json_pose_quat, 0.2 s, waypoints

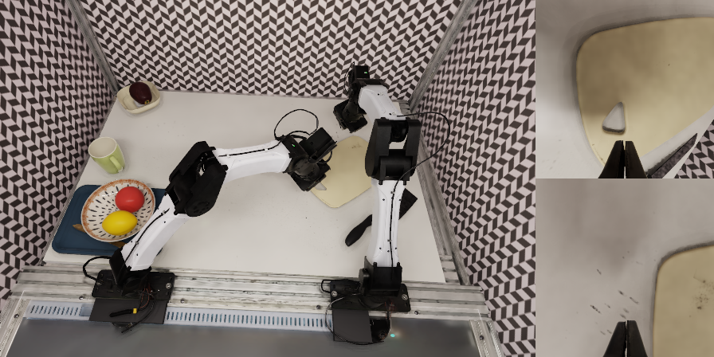R 547 -279 60, 33 3 -94, -79 -54 -29, 0. L 331 -181 50, 28 -41 -87, 49 -72 50, 0. Camera -193 -28 844, 55 0 -84, 4 -100 3
{"right": {"position": [0.547, -0.279, 0.060], "rotation": [0.093, -0.866, 0.471, -0.139], "gripper": 0.000}, "left": {"position": [0.331, -0.181, 0.050], "rotation": [0.246, 0.923, 0.286, 0.075], "gripper": 0.000}}

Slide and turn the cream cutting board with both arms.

{"right": {"position": [0.547, -0.279, 0.059], "rotation": [0.089, -0.867, 0.470, -0.139]}, "left": {"position": [0.331, -0.183, 0.049], "rotation": [0.244, 0.924, 0.286, 0.075]}}
